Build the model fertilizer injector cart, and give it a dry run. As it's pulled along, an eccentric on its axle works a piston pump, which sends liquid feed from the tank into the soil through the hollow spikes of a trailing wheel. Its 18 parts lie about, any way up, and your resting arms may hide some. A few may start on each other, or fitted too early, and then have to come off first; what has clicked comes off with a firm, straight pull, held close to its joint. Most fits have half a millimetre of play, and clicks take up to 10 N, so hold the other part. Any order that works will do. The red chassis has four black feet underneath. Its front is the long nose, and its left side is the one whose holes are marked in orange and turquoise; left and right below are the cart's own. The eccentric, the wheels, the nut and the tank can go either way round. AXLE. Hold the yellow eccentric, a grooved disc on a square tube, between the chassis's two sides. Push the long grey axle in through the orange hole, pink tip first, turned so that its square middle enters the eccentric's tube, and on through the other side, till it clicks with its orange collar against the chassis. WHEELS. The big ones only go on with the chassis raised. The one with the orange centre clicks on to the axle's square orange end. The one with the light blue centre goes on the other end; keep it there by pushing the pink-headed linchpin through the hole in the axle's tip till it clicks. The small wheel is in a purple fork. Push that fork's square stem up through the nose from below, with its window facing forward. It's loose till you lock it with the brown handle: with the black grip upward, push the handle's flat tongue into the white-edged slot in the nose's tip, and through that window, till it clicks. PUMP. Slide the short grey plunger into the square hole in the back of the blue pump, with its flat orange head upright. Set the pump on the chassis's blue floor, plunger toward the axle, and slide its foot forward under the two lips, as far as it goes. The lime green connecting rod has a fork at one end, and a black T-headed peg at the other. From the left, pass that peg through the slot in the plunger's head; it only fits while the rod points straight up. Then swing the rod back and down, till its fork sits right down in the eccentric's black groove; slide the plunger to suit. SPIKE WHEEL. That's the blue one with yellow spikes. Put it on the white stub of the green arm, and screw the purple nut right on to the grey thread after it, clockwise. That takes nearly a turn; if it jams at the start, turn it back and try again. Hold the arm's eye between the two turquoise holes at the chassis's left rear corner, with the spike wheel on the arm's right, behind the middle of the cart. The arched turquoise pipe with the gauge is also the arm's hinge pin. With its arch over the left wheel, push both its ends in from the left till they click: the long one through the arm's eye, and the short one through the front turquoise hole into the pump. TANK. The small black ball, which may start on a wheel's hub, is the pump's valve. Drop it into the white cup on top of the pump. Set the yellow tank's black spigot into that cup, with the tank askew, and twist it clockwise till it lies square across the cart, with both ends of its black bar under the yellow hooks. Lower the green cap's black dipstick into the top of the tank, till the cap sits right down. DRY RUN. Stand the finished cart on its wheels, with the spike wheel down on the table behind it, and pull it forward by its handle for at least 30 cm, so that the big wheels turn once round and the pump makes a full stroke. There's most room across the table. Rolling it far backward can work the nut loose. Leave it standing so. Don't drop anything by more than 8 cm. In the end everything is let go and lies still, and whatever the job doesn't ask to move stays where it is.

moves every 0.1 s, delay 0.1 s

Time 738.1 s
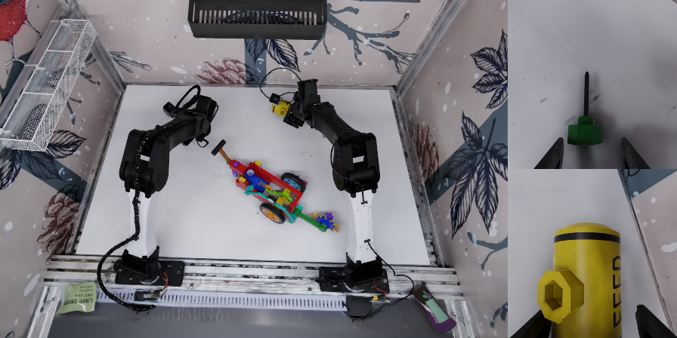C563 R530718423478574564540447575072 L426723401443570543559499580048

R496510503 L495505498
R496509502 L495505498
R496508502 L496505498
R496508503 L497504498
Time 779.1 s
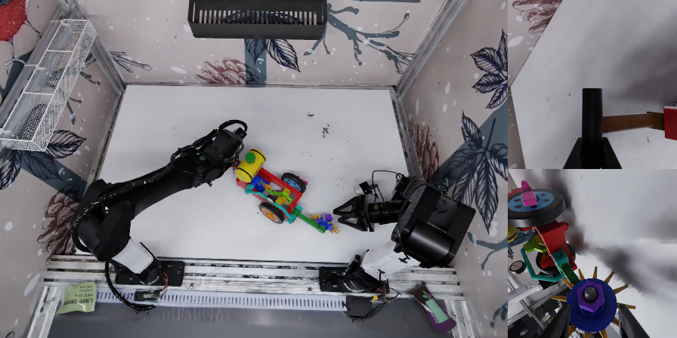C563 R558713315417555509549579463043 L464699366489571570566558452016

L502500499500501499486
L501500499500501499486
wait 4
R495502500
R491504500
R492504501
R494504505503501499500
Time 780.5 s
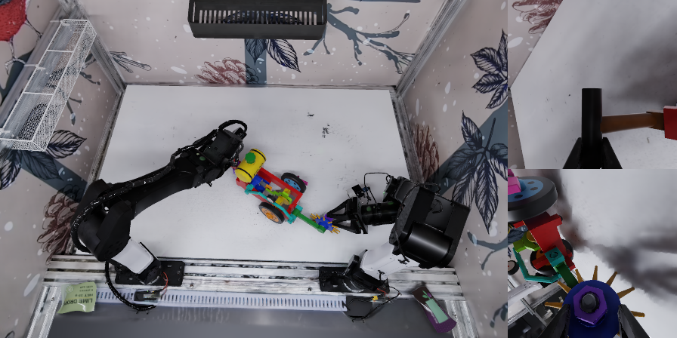C563 R553715313417555505549578460043 L464699366490570570566558452016

R495504508505502499500
R498503508505502499500
R500501509505502499500
R502500509505502499500
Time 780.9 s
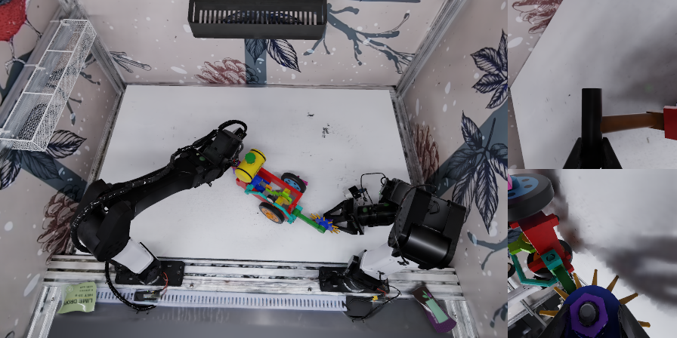C563 R551716313417555506549578460043 L464699366490570570566558452016

R502500508505501499500
R502499507505501499500
R502499507505501499500
R501499506504501499500
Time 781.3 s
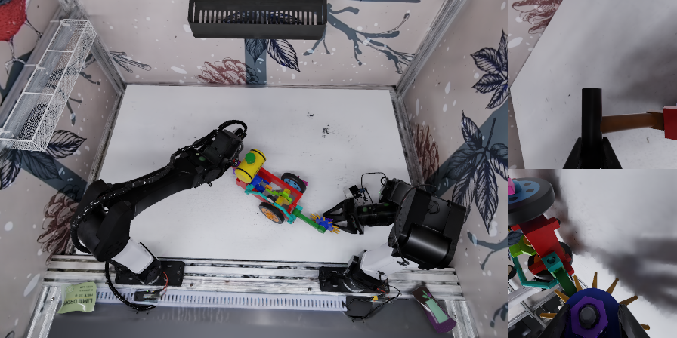C563 R552716314417555507549578461043 L464699366490570570566558452016

R501499505503500499500
R501500503
hold
hold
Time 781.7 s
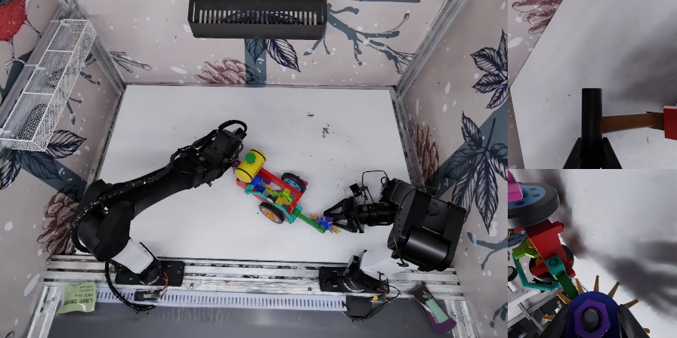C563 R552716315417556509549578462043 L464699366490570570566558452016

hold
R500500501500500500495
R500500501500500500495
R500500501500500500494
R501500501500500500494
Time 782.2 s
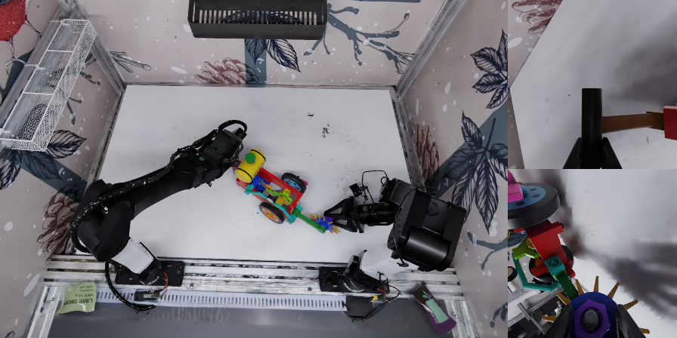C563 R552716315418556509549579463037 L464699366490570570566558452016

R501500501500500500494
R500500500500500500494
R500500499500500500494
R500500499500500500494
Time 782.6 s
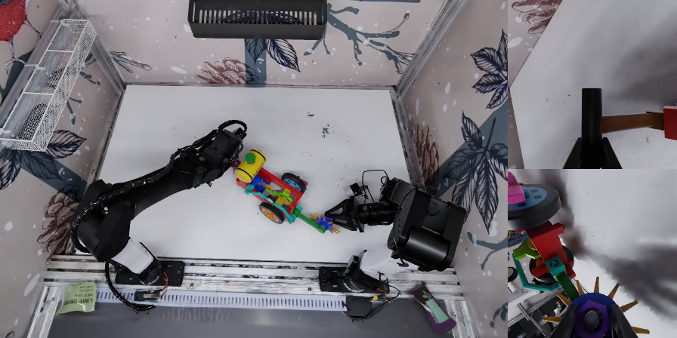C563 R552716315418556509549579463029 L464699366490570570566557451016

R500500499500500500494
R500500499500500500495
R500500499500500500495
R500500499500500500507
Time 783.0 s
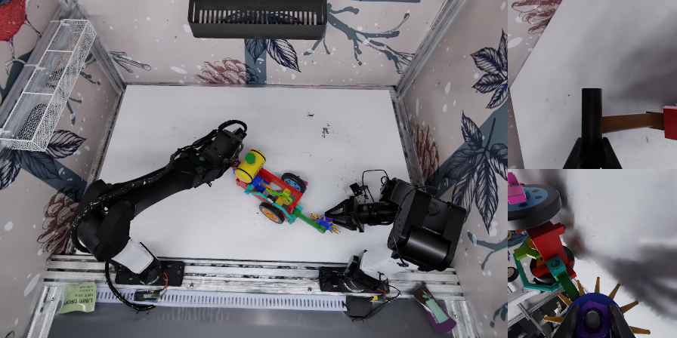C563 R552716315418556509549579463028 L464699366490570570566557451016

hold
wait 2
R501502498497501499500
R501503497495502498500
R502504496493502496500
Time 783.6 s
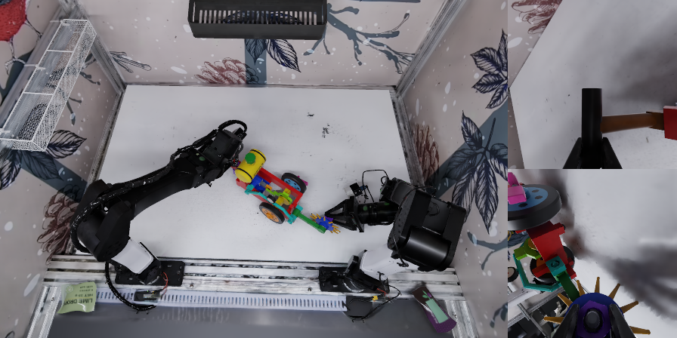C563 R552716315418556509549579462028 L464699366490570570566557451016

R503505496491502494500
R503505496491502492500
R504506495490501489500
R504506495489501487500
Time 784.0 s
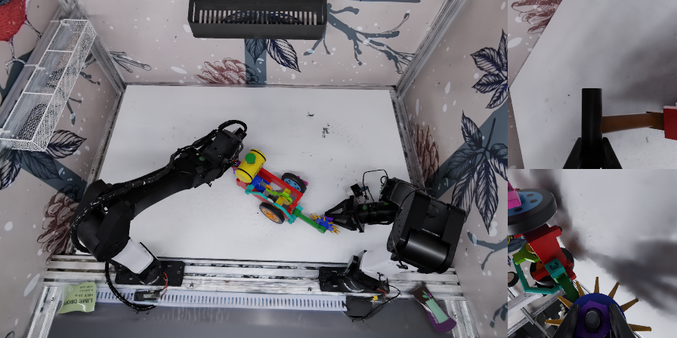C563 R552716315420559508551575457028 L464699366490571570566557451016

R505507495488501486500
R506507494487501485500
R506507494487501484500
R507506493487501483500
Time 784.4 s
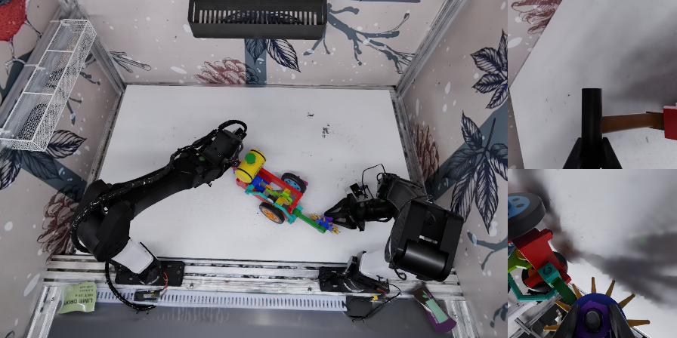C563 R552716315426567503558566451028 L464699366490571570566557451016

R507506493487502483500
R507506493486502483500
R508506493486502482500
R508505493486502482500
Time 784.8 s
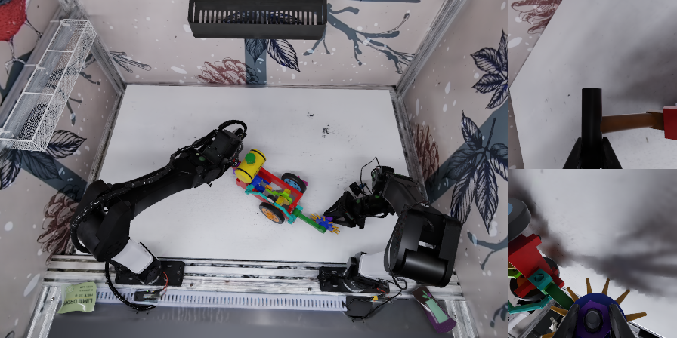C563 R552716315435576497565554447028 L464699366490571570566557451016

R508504492487502482500
R507504492488502483500
R507503493489502484500
R506503493489501485500
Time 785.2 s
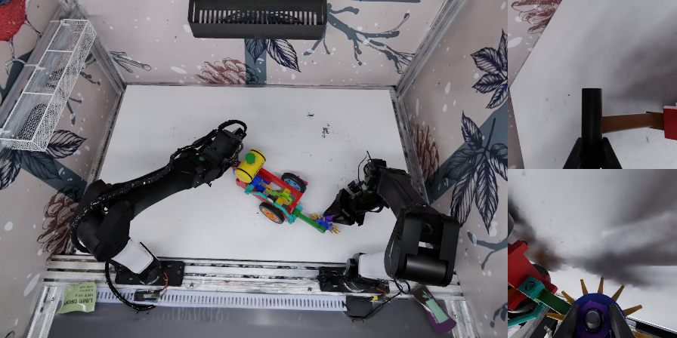C563 R552716315445583491572541444028 L464699366490571570566557451016

R506502494490501486500
R505502495491501488500
R504502496491501489500
R502501497493500491500
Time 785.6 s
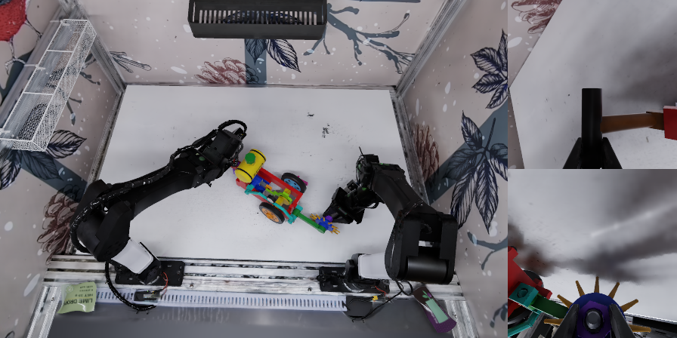C563 R552716315453587486576531442028 L464699366490571570566557451016

R501501499494499493500
R501501499496499495500
R501501499496500497500
R501500498497500498500
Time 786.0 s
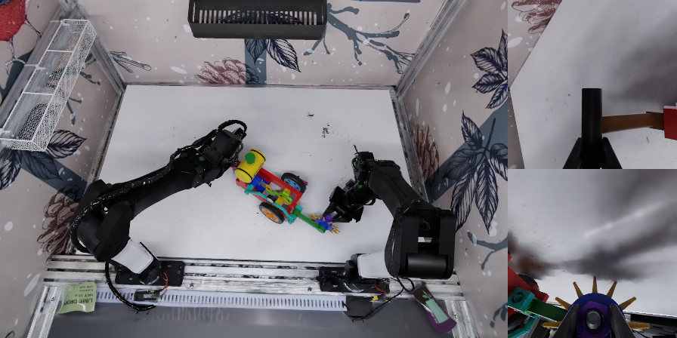C563 R552716315457588483577527442028 L464699366490571570566557451016

R501500498497500498500
R501500499497500498500
R501500499497500498500
hold
hold
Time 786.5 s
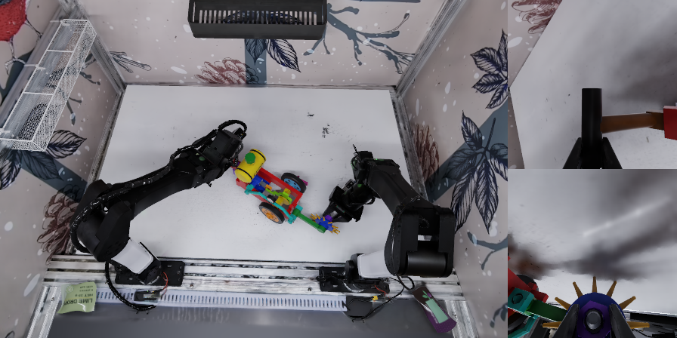C563 R552716315457588481578525442028 L464699366490571570566557451016

hold
hold
hold
R502501498499501498500
